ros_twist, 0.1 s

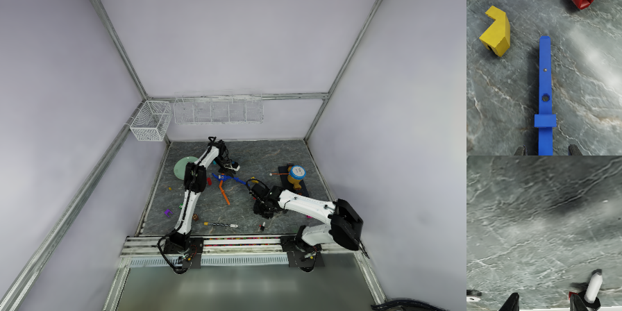R 136 -99 62, -2 17 -99, -36 -92 -15, 35. L 390 41 61, -36 -60 -71, -85 53 -2, 26. Camera -108 38 889, 62 0 -78, -2 -100 -1

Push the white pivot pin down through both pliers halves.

right_twist: {linear: {x: -0.026, y: -0.027, z: 0.004}, angular: {x: -0.06, y: 0.13, z: -0.16}}
right_gripper: {position: 0.036}
left_twist: {linear: {x: 0.000, y: 0.000, z: 0.000}, angular: {x: 0.00, y: 0.00, z: 0.00}}
left_gripper: {position: 0.025}
